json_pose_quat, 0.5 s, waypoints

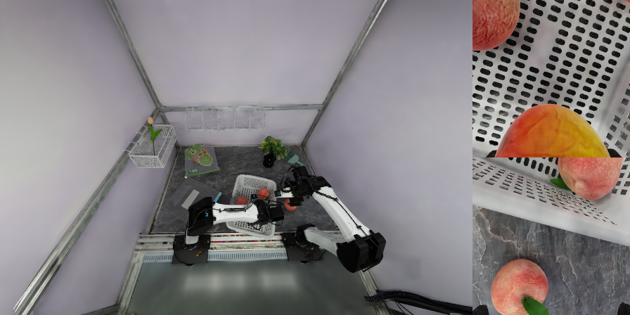R 204 -244 149, 21 16 -96, 97 8 23, 90. L 105 -58 90, 29 -4 -96, 11 -99 8, 66. Camera -115 66 884, 64 -2 -77, -2 -100 0
{"right": {"position": [0.204, -0.244, 0.149], "rotation": [0.026, 0.665, 0.735, 0.133], "gripper": 0.090}, "left": {"position": [0.105, -0.058, 0.090], "rotation": [0.030, 0.987, 0.059, 0.143], "gripper": 0.066}}

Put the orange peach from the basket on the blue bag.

{"right": {"position": [0.214, -0.218, 0.158], "rotation": [0.035, 0.645, 0.757, 0.098], "gripper": 0.091}, "left": {"position": [0.094, -0.041, 0.175], "rotation": [0.038, 0.987, 0.063, 0.144], "gripper": 0.052}}
